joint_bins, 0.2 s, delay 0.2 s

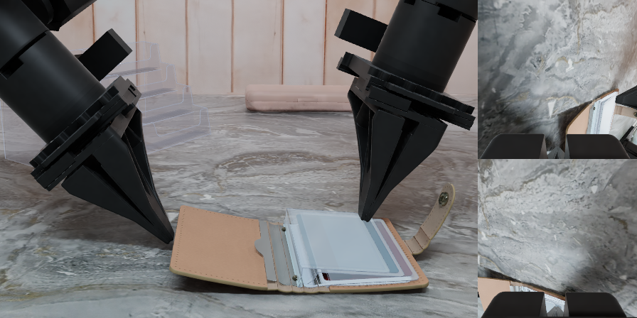R joints 19 101 60 -42 -20 19, 239 -146 23, -2 36 -93, 1 -93 -36, 0. L joints -37 105 51 -7 31 -48, 212 2 16, 2 -66 -75, 3 -75 66, 0. Camera -190 -52 187, 96 0 -29, 0 -100 0

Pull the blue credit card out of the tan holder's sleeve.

131 131 130 129 134 129 0 128 128 128 128 128 128 0
